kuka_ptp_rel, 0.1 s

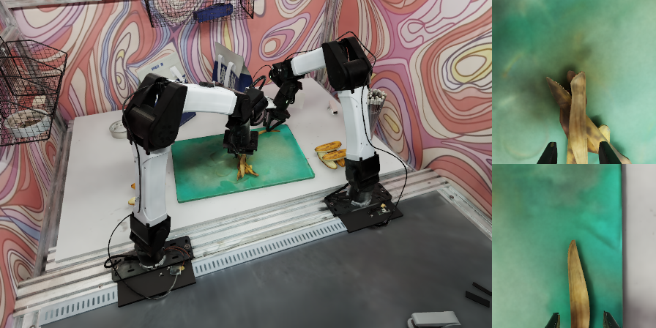R joints 9 118 86 -51 -25 -74, 394 -168 43, 4 44 -90, 100 -8 1, 33. L joints -58 106 77 -47 -10 -31, 237 -15 72, 28 -12 -95, -41 -91 0, 33. Camera -475 210 709, 70 -23 -67, -32 -95 -1

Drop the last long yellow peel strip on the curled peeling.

R: PTP_REL {A1 0.01, A2 -0.04, A3 0.02, A4 -0.05, A5 0.01, A6 0.02}
R: GRIP(34.5)
L: PTP_REL {A1 0.27, A2 -1.27, A3 -1.33, A4 -0.51, A5 -0.94, A6 -2.88}
L: GRIP(40.5)
